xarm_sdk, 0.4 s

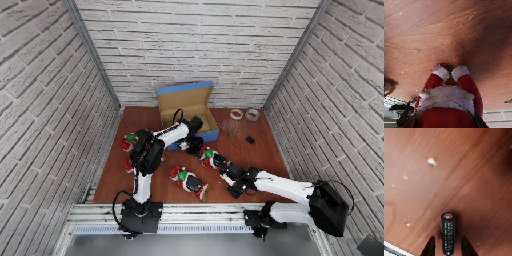R 122 -159 24, 6 5 -100, 70 -72 1, 29. L 296 32 93, -12 -45 -88, 96 -28 1, 48. Camera -135 83 886, 61 1 -79, 7 -100 4
right.set_servo_cartesian([121.7, -158.8, 23.8, 179.6, -4.4, 44.3])
right.set_gripper_position(263)
left.set_servo_cartesian([295.9, 31.5, 92.6, 179.3, 28.1, 73.4])
left.set_gripper_position(439)

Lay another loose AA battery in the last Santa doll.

right.set_servo_cartesian([128.2, -153.7, 17.5, 179.7, -6.1, 43.8])
right.set_gripper_position(222)
left.set_servo_cartesian([295.8, 31.7, 92.4, 179.4, 28.1, 73.4])
left.set_gripper_position(395)
